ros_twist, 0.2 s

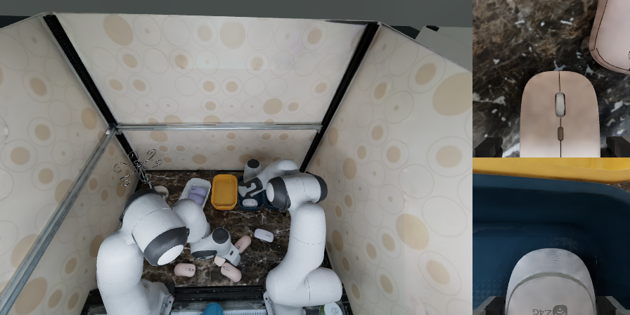R 605 -183 43, 13 1 -99, 99 -2 13, 59. L 188 -13 25, 0 0 -100, -57 -82 0, 77. Camera -91 -49 1128, 66 -4 -75, -3 -100 3

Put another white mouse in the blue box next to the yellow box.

right_twist: {linear: {x: 0.000, y: 0.001, z: -0.003}, angular: {x: 0.00, y: 0.00, z: 0.00}}
right_gripper: {position: 0.019}
left_twist: {linear: {x: -0.002, y: 0.002, z: -0.005}, angular: {x: 0.00, y: 0.00, z: 0.00}}
left_gripper: {position: 0.076}
